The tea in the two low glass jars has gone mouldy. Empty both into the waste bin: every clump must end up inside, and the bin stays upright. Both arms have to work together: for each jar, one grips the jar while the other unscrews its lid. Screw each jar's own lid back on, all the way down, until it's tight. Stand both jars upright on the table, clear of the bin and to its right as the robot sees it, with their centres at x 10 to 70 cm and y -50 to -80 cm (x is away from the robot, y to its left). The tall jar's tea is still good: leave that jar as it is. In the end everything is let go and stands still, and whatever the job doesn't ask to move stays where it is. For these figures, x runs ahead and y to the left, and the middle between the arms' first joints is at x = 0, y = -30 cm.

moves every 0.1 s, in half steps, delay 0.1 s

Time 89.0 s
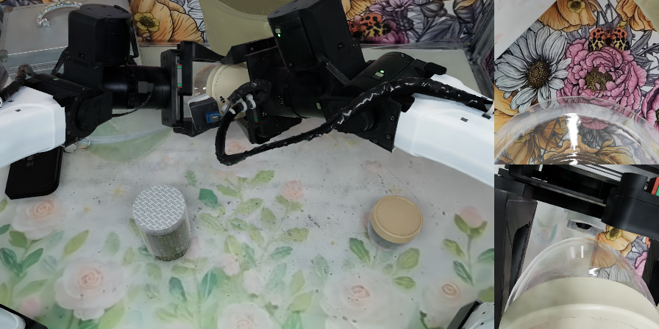C554 R493609361442557559485422561078 L494613365592528527501429571079

R493504499456534542490 L506498493
R493502499476518524490 L506498493
R493502499484508514490 L506496493
R493502499489504509490 L504496494
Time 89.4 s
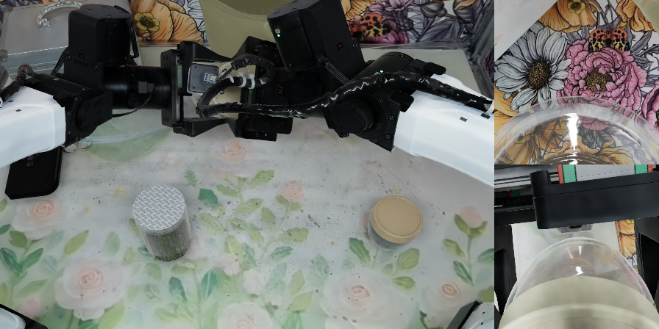C554 R493609361442557558512435575078 L494613365592529527501429571079

R494502501492502506490 L504498494
R493502499495500504490 L504496494
R493502499 L504496494
R493502499 L505496496
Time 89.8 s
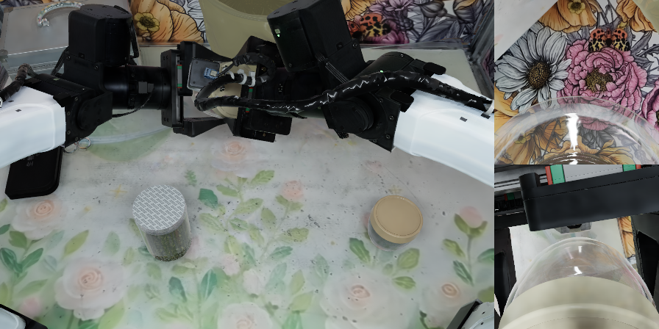C554 R493609361441557558516438577078 L494613365592529527501429571079

R493502499 L505496496
R493502499 L505496496
R496500500 L505496496
R496500500 L504494494
R496500500 L504494494
R496500500473522528490 L504494494
R496500500444548555490 L504494494
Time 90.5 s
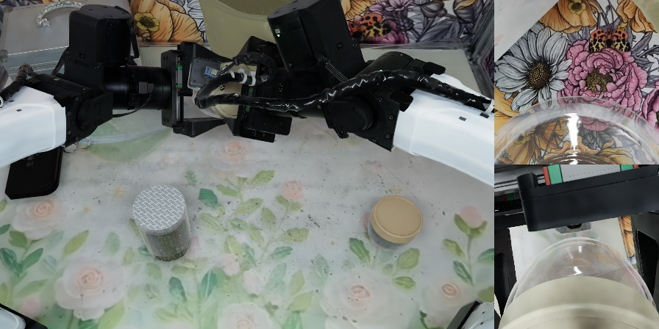C554 R493609361441557558518439578078 L494613365592529527501429571079

R496498500423568577490 L504494494
R496498500411580589490 L505494496
R496498502422572580490 L505492496
R496496502434562568490 L505492496
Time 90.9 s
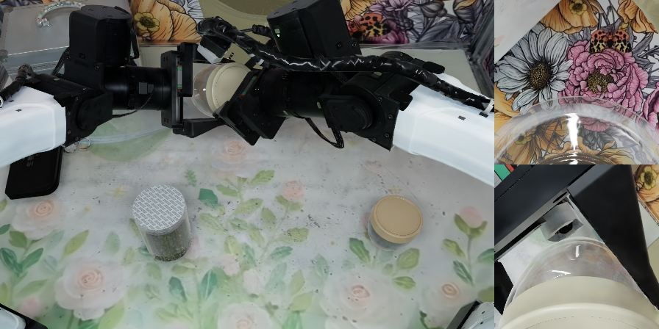C554 R493610361440557557556479580078 L494614365592529527502430571079

R497496503458540543490 L505492496
R497494503477524526490 L505492496
R500494504490516516490 L505490497
R499490507491514515490 L504486500
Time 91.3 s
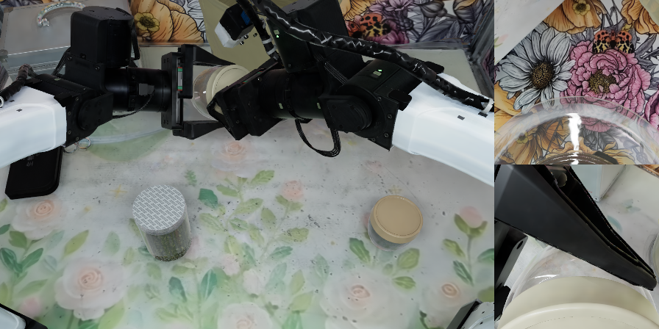C554 R493610360440558556570505571078 L494614364592530526502431572079

R500488509493514514490 L504486500505502497490
R498488510493514514490 L503484501507502497490
R497488508493514514490 L503484503507500497490
R498486510495514513490 L503484503507500497490
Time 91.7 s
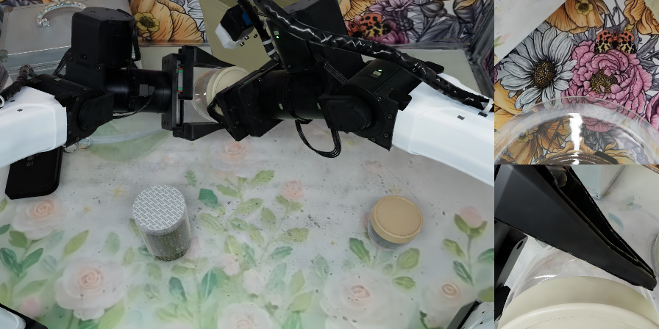C554 R493611360440558555571506571078 L494615364592531525503432573079

R498486510495514513490 L503482503507500497490
R499486512495514513490 L503482503509500496490
R499486512495514513490 L503482503509500496490
R499486512495514513490 L503482503509500496490
R498486510495514513490 L503482503509500496490
R505476515499512512490 L503482503510500498516
R509468520502508508490 L503482503510500498516
R508468518497512512490 L501484506508500498513
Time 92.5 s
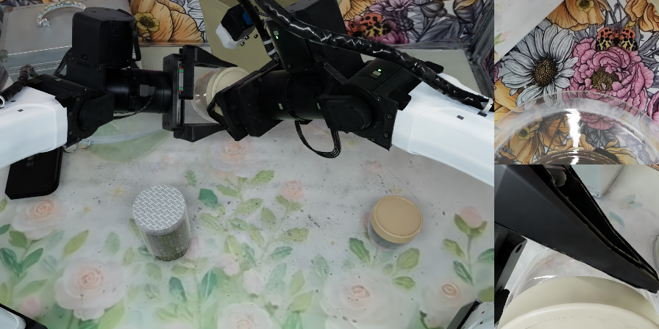C554 R493612360440559554571509569078 L496613362594528521505430571087

R512460512499516516490 L476504533498482505500
R510460508490524522490 L471512538494478507500
R510464507484528527490 L476516533493478508500
R510464507483530530490 L482516528493482508500
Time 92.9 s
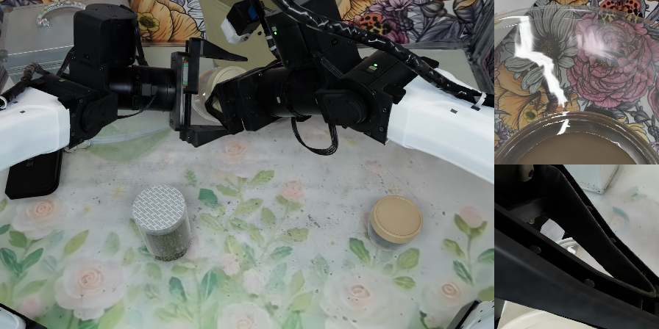C554 R492612361440559554575519563078 L497610360595524518506426568093

R511464506481532531490 L488518521493484508500
R524452495484530527490 L491516515492488506500
R536442483489526523490 L493512510494492505500
R559430471495520518490 L497508503
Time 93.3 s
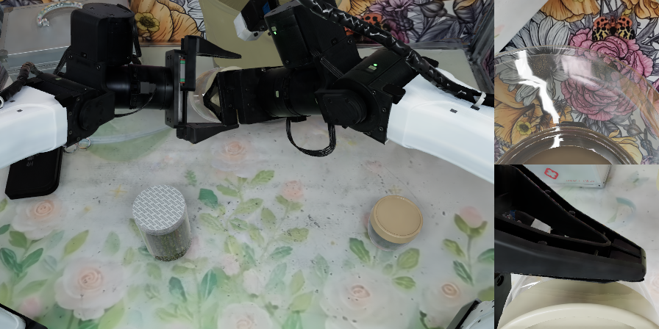C554 R492612361440559553579537549078 L495612363593527524503428569093

R581416461500518515490 L499504503
R570422466506512513490
R580452478500508500490
R586490491491504486490
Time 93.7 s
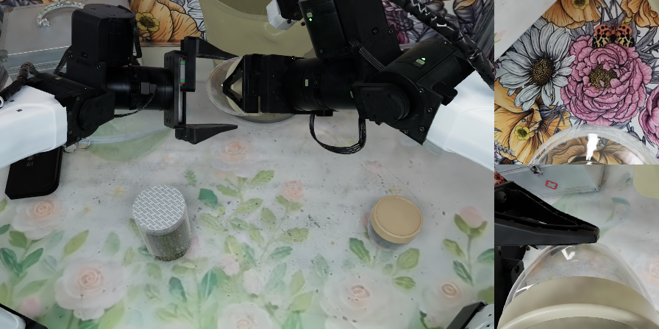C554 R500603357439557555579546541078 L495612363592529525503429570093

R603510499486502475490
R581496494493500479490
R572498484494494478490
R575512481492492477490
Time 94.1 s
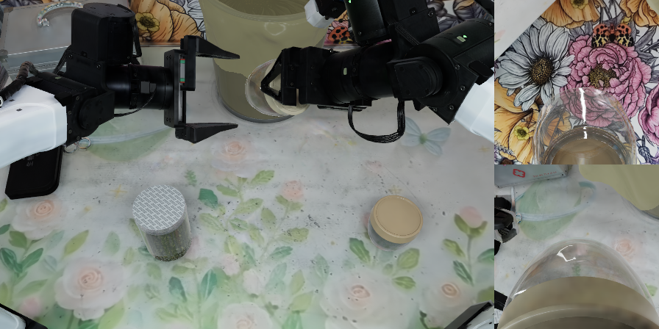C554 R513606359446566552584544532078 L495612364593529525503429570093

R585522479487492473490
R571516483492494477490
R568516484491492476490
R571520487489490476490
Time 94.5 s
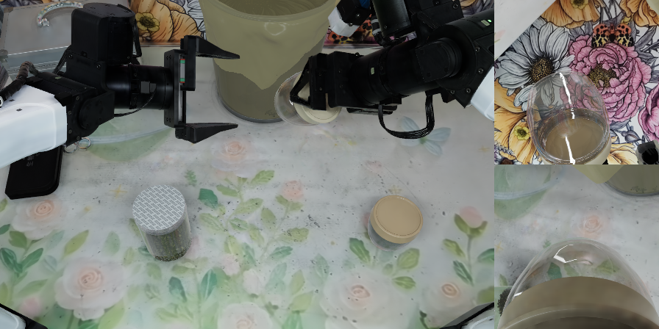C554 R524611359452575546588539528078 L495612364593529525503429570093

R582528491486490474490
R567520489491492476490
R566518494488490475490
R567514502488488475490
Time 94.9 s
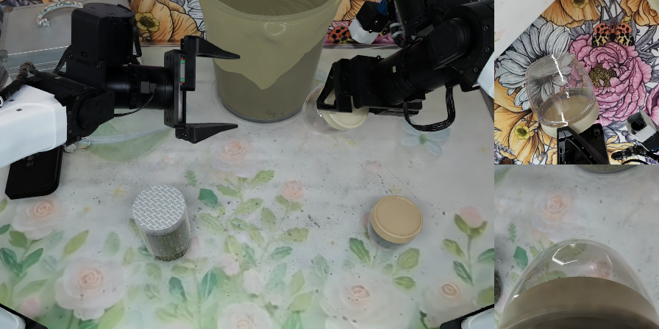C554 R534616360459583538591534525078 L495612363593528525503429570093

R579514514485488472490
R569512506489490476490
R563520502484488474490
R563524502483488473490
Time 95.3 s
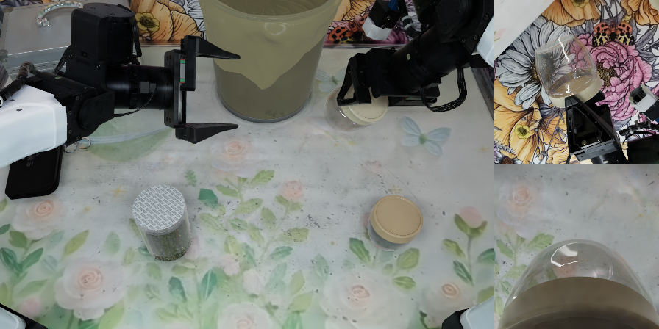C554 R543620366465588531593529523078 L495612363593528524503429570093

R571530516479488468490
R563524504483492473490
R558532502482492471490
R551538501479490470490
